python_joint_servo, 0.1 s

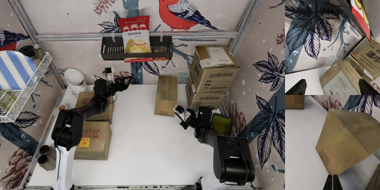R joints -7 89 35 25 -39 -44, 399 -250 132, 75 53 -38, 65 -66 37, 0. L joints -18 131 94 40 28 -37, 593 34 236, 70 -72 3, -59 -55 59, 76. Camera -116 -43 909, 65 -2 -76, -4 -100 -1
right.servo_j([-0.124, 1.556, 0.612, 0.439, -0.679, -0.762])
right.gripper.move(0.000)
left.servo_j([-0.307, 2.286, 1.633, 0.705, 0.497, -0.653])
left.gripper.move(0.076)

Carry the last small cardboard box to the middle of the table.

right.servo_j([-0.240, 1.707, 0.620, 0.738, -0.699, -0.514])
left.servo_j([-0.437, 2.361, 1.697, 0.660, 0.316, -1.040])
